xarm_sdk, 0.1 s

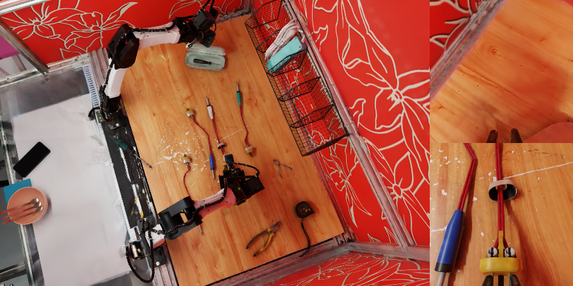R 387 -130 54, 6 73 -68, 99 -10 -2, 14. L 510 452 107, 51 34 -79, 55 -83 0, 11. Camera 246 -350 1400, 9 24 -97, 94 -33 1
right.set_servo_cartesian([386.8, -129.8, 53.7, -178.1, -46.9, 82.7])
right.set_gripper_position(126)
left.set_servo_cartesian([510.3, 451.6, 106.7, -180.0, -38.1, 33.7])
left.set_gripper_position(99)

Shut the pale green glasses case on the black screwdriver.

right.set_servo_cartesian([386.7, -129.8, 53.8, -178.0, -46.9, 82.7])
right.set_gripper_position(67)
left.set_servo_cartesian([494.8, 421.2, 96.2, -179.2, -37.2, 33.0])
left.set_gripper_position(94)
